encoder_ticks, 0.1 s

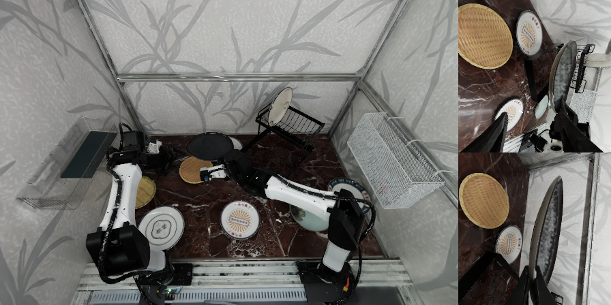R joints 54 104 85 -7 20 -74, 369 100 249, 77 48 -41, 40 12 91, 7. L joints 12 82 80 -55 45 -38, 352 257 265, 51 -61 -60, 33 -50 80, 60. Camera -120 65 883, 64 0 -77, -1 -100 0
2657,3235,3015,1970,2271,1207,7,2184,2982,2957,1418,2558,1616,60

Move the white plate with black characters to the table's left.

2653,3182,3005,1966,2310,1268,0,2156,2961,2963,1333,2476,1717,60
